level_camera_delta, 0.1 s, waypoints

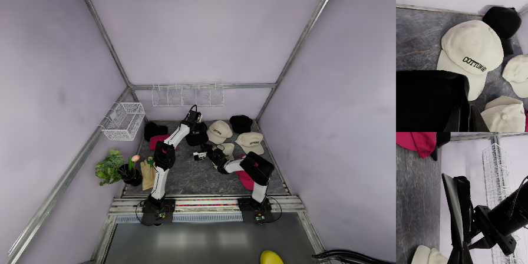R 22 720 474, -61 4 79, 3 -100 7, 5. L 50 707 618, 56 69 47, 83 -48 -29, 10. Camera 872, 0 77 63, 100 0 0

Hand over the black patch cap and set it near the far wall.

R499498505498500502495 L500500500500500500490
